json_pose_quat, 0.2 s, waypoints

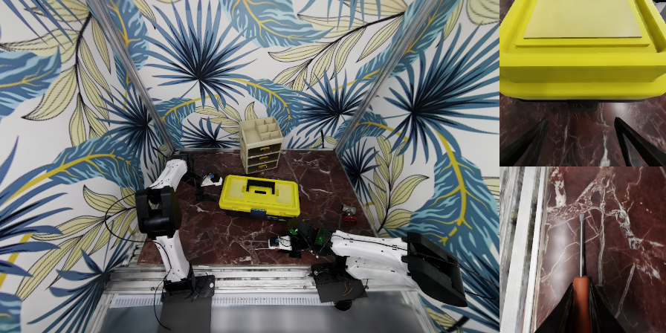R 108 -82 15, 3 54 -84, 100 -8 -1, 21. L 360 197 121, -14 -69 -71, -98 21 0, 90. Camera -28 79 797, 62 -7 -78, -9 -100 2
{"right": {"position": [0.108, -0.082, 0.015], "rotation": [0.196, -0.704, -0.651, -0.206], "gripper": 0.021}, "left": {"position": [0.360, 0.197, 0.121], "rotation": [0.295, 0.582, -0.719, 0.241], "gripper": 0.090}}

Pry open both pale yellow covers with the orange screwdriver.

{"right": {"position": [0.109, -0.081, 0.014], "rotation": [0.193, -0.706, -0.649, -0.209], "gripper": 0.000}, "left": {"rotation": [0.294, 0.582, -0.719, 0.240], "gripper": 0.089}}
